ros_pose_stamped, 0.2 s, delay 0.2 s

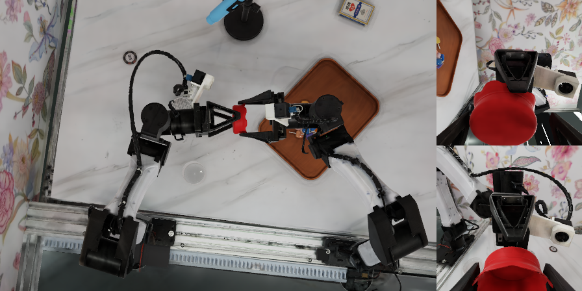R 299 63 266, -16 99 0, 99 16 2, 68. L 296 88 259, 17 -99 0, 1 0 100, 88. Camera 131 116 1333, 9 0 -100, 11 -99 1
right_pose: {position: {x: 0.2989, y: 0.0633, z: 0.2662}, orientation: {x: -0.453, y: -0.541, z: -0.464, w: 0.535}}
right_gripper: {position: 0.0685}
left_pose: {position: {x: 0.2959, y: 0.0885, z: 0.2589}, orientation: {x: 0.705, y: 0.064, z: 0.056, w: 0.704}}
left_gripper: {position: 0.0880}

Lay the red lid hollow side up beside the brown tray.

right_pose: {position: {x: 0.2984, y: 0.0394, z: 0.2574}, orientation: {x: -0.481, y: -0.543, z: -0.448, w: 0.523}}
right_gripper: {position: 0.0269}
left_pose: {position: {x: 0.2953, y: 0.1104, z: 0.2577}, orientation: {x: 0.716, y: 0.066, z: 0.070, w: 0.692}}
left_gripper: {position: 0.0934}
